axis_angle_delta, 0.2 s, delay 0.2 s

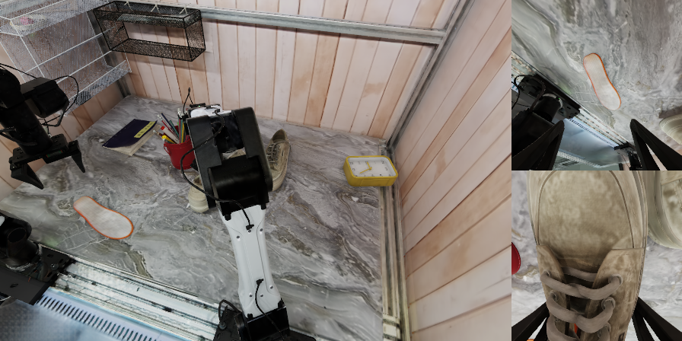R 346 -68 57, 14 1 -99, -29 -96 -5, 88. L 169 273 156, -7 -7 -99, 78 -62 -1, 92. Camera -103 -319 636, 65 20 -73, 29 -96 0

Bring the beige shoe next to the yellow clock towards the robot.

right position: -9.5 0.2 0.3; rotation: 0.04 -0.12 -0.99 27.9; gripper: 4.7
left position: 0.0 0.0 0.0; rotation: 0.63 0.77 -0.10 0.1; gripper: 9.3
